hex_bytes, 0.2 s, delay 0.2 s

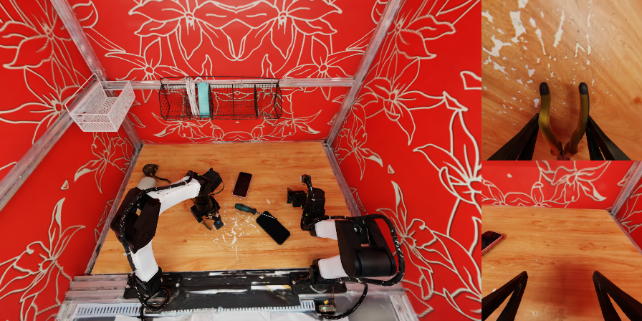R 270 785 498, -5 41 91, 100 -3 7, 93. L -145 828 380, 4 100 -8, -78 -2 -63, 62. Camera 866, 0 76 65, 100 0 0

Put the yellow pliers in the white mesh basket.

8008008008008008000007928256A493683E6D2C7A
